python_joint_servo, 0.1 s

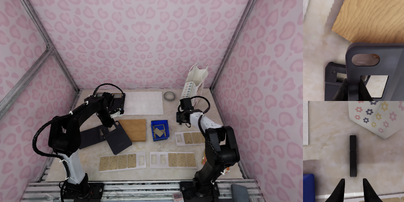R joints 8 96 61 -25 6 9, 401 -264 79, 49 -2 -87, -5 -100 0, 29. L joints -14 111 87 -65 1 42, 354 216 80, 0 -2 -100, -83 -56 1, 17. Camera -118 -55 890, 64 0 -77, -1 -100 0
right.servo_j([0.139, 1.683, 1.060, -0.433, 0.099, 0.159])
right.gripper.move(0.029)
left.servo_j([-0.236, 1.937, 1.512, -1.136, 0.020, 0.738])
left.gripper.move(0.017)

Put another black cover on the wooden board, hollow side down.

right.gripper.move(0.030)
left.servo_j([-0.414, 2.083, 1.726, -1.231, -0.010, 0.933])
left.gripper.move(0.000)
